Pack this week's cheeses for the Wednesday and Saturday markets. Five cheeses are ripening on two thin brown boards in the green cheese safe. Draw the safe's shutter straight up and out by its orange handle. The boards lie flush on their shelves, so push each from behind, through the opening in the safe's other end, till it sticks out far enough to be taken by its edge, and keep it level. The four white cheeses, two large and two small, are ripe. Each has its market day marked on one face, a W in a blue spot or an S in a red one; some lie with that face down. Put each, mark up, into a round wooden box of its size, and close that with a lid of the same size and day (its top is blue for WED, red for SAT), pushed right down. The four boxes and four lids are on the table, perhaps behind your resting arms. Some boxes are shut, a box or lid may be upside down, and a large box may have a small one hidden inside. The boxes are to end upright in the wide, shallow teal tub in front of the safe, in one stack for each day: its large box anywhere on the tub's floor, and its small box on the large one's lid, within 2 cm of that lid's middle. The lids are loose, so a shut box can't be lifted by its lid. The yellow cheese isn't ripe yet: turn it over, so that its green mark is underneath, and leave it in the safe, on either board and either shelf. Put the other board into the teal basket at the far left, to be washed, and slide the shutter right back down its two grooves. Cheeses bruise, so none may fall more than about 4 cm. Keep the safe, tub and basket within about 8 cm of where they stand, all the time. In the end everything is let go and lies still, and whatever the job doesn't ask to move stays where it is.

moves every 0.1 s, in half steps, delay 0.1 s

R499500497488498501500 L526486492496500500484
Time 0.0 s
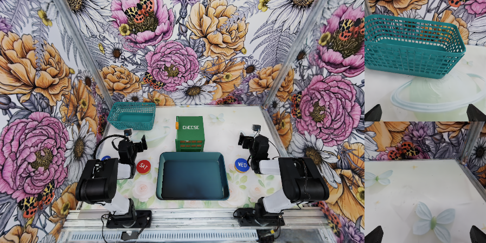C550 R592696384514532594599496487094 L426698381495529595599492507093

R497502492479498502500 L549472483493502501484
R496496494481498502500 L549468483493502501492
R493488497479496502500 L546464481493498501484
R494496493472496503500 L547474479486494502484
R493500490468496503500 L557470475481494502491
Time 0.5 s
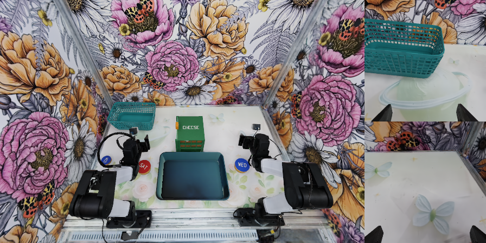C550 R592697383514542590599495487094 L436692378499532595600494503067

R493500490475496502500 L537476482487494501500
R492504488472496503500 L529480480486490502484
R492506483470496504500 L534486474481490502484
R493498486467494505500 L555472470483494503492
R493490490479496503500 L536468479490492502500
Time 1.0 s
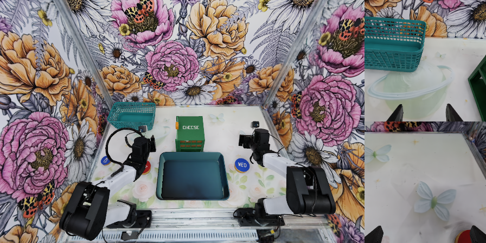C550 R591698381512558581599494490094 L449687374501539592600496501047

R490496478474496504500 L530470478488490501500
R487502466472496505500 L533476475485490504500
R485498460468496503500 L553464471485492504500
R489492471479496503500 L534468478490492502500
R485494465477496503500 L528470477490490502500
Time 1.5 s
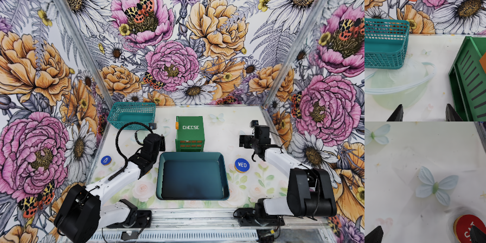C550 R590699377510571570599494492094 L462679370503544590600497498046

R481498459472494503500 L529476474487488505500
R477494454470494504500 L551464470485492504500
R483490466479496503500 L533474480489492504500
R481494460476496504500 L528488495486490507500
R479496453471496506500 L533498509482490510500
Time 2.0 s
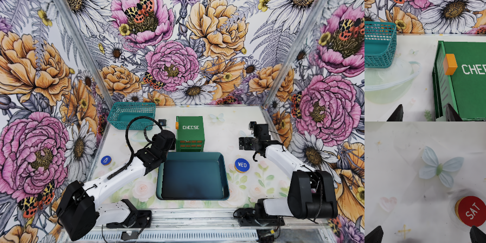C550 R588700371508581558600493495094 L474671367504549587600496498046

R476494452469496506500 L551490519483492508500
R474496442462496507500 L551490532484496506500
R471504428453496507500 L538498542487494505500
R470510416447496506500 L517506530489494506500
R471516414444498507500 L503510512491496505500
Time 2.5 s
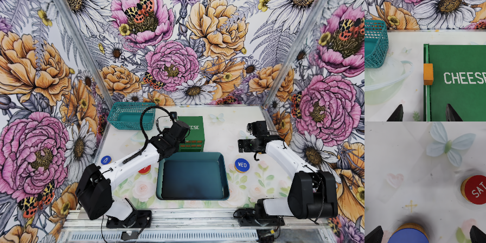C550 R585699364506590544600495499094 L484669373501556583600499499046

R477514426454498505500 L491506500494496504500
R481510434458500505500 L491498500
R483504442464500506500 L492496503
R482502448467500505500 L492496503
R482500452472500505500 L494498504
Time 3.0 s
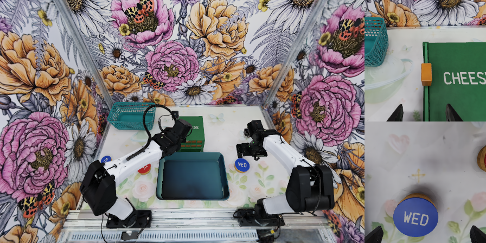C550 R582702352503598518600497502094 L485671374499559581600501500046

R485500460476500504500 L497500501
R487498466479500503500
R488496468480500504500
R487496470481500502500
R486496467479500503500
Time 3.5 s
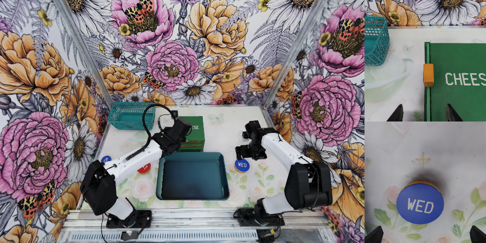C550 R580703348502600508600498503094 L485670374499559581600501501046

R487496470481500502500
R489496475483500503500
R492494479488500503500
R494494484490502502500
R493494486493502501500
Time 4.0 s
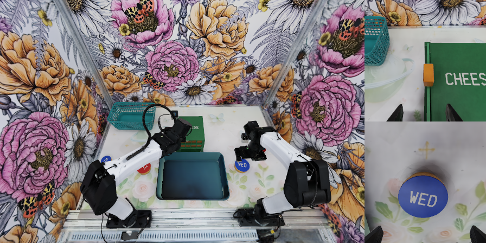C550 R579703345501600502600499504094 L485671374499559581600501501046

R495494487493502501500
R495494487493500501500
R496494489493500501500
R497496492
R498498495
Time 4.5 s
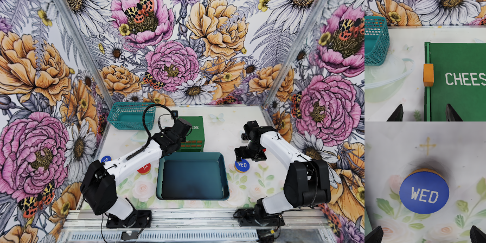C550 R579702344501600500600499503094 L485671374499559581600501501046

R497500497
hold
hold
hold
hold
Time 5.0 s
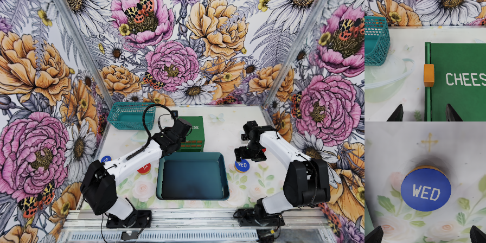C550 R578702343501600498600500503094 L485670374498559581600501501046

R501526507 L503512517501502498500
R503554512 L507524534502504496500
R503572512 L507532547504506495500
R505576509 L509534548502508495500
R503556512 L512528536502510495500
R502544514508500501500 L514526528502510496500
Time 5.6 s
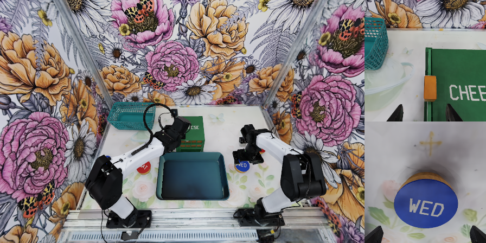C550 R578712344501600496600499503094 L485674381498558581600500502046

R502540510506500501500 L512526523501508498500
R503540503 L508526521498508499500
R502532501 L506524516498506499500
R503522499 L504518515498506499500
R503514499 L506514516501506498500
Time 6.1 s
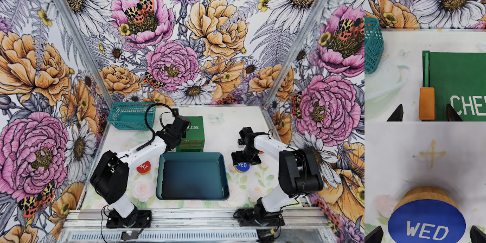C550 R578717346501600498600499504094 L485678385499558582600500501046

R504512495 L506514516501506498500
R505512494 L505514518501506498500
R504512491 L505512518501506498500
R503510493 L505510513501506498500
R502506496 L507504510501506498500
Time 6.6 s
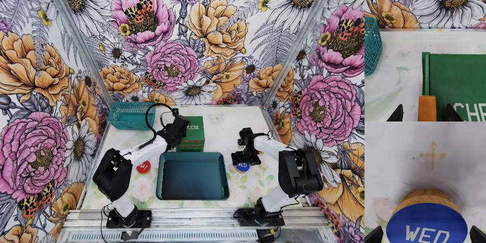C550 R578718346501600499600500504094 L485680388499558582600500501046

L506502505501506498500
L507502503499506497500
L507502503499506497500
L505502502
L505500504
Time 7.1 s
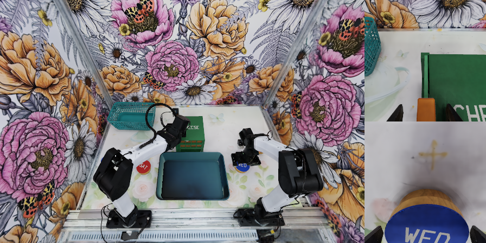C550 R578719346501600499600500504094 L486681388501558581600499500046

hold
hold
hold
hold
hold
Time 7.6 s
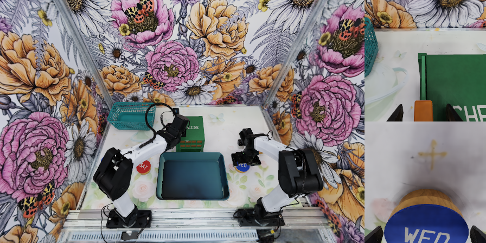C550 R578719346501600499600500503094 L486681388503558581600499498046

hold
R501500498500500500477 L498500499500498500460
R500500500500500500477 L498500499500498500460
R500498500500500500488 L498500499500498500482
R500498500500500500492 L500500500500500500492
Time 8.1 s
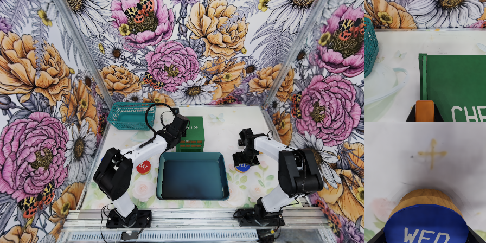C550 R578719345501600499600500503080 L486681389502558581600499498015

R500498500500500500493 L500500500500500500492
R500498500500500500493 L500500500500500500492
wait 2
R500486500 L500486500
R500474500 L498472499
R500450500 L499450497
R500428504 L497432497
R497404525 L497410497
R498394539504498500490 L496392494
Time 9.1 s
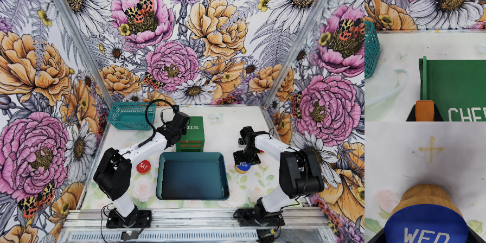C550 R578714346501600497600499503079 L486676389501559581600500498015

R496420557502496501490 L494386493
R495452564497494501490 L493390492506500496490
R495486564492494499490 L493400490506500496490
R494516561492492499490 L494408484505502498490
R493532563496492498490 L495412478505504498490
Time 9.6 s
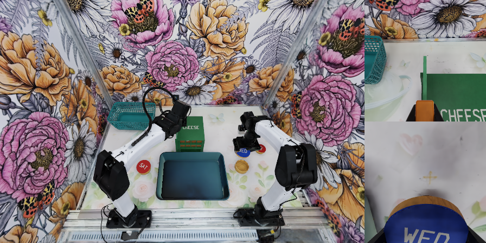C550 R577702359500600500600500504079 L487660390501559581600500499016

R493542563500492500490 L495422473504506500490
R494552567503492499490 L495444443508518506490
R493558574506492501490 L496460417511528509490
R494546566508494501490 L498468413513530510490
R496542548511496500490 L508466416518534508490
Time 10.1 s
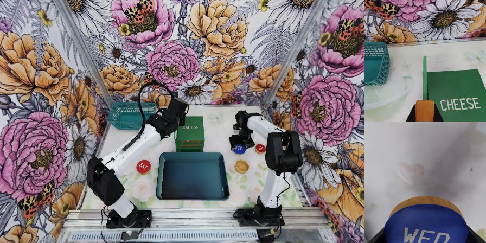C550 R576713369501600494600500508079 L485652382505558581600504491016

R498538534511496500490 L512468420521536507490
R497534525511496500490 L511478428518534508490
R498540514 L512472424520534509490
R498540510 L512468420523536508490
R500532511 L512474426521534507490
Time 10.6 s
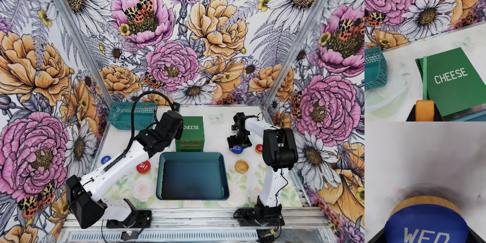C550 R576720373501600497600500508079 L486650367518554582595513471016

R498522510 L510476421521536507490
R499514508 L512478420521536507490
R499510506 L513484429519532506490
R498508504 L514490425519536506490
R498508504 L515498423520538509490
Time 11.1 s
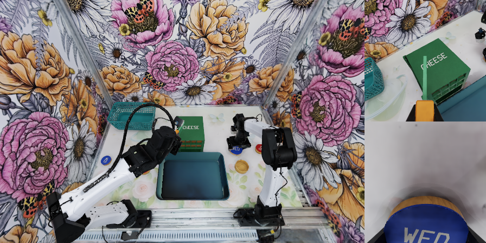C550 R576723373500600499600500509079 L487649352532548581585522453016

R499508502 L514502436517532506490
R499508502 L518508436519534506490
R499506502 L521514435521536507490
L519514445517532506490
L522518446517534506490
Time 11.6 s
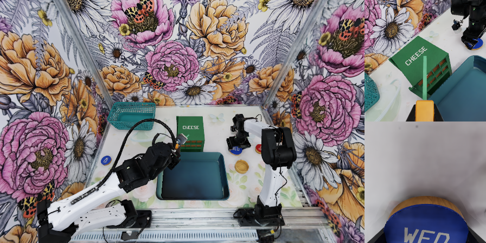C550 R576724374500600499600500509079 L490655338546546576570533437016

L527522446520534505490
L524524452518532504490
L528530449518534504490
L530530452519534502490
L529528456518532499490
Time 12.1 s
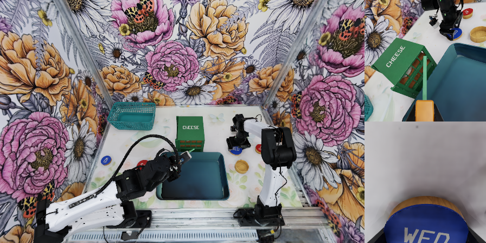C550 R576724374500600499600500510079 L493664329556546569553544427016

L533532451518536499490
L533532451520536500490
L531526455519534498490
L533528451518536499490
L536530450519538498490
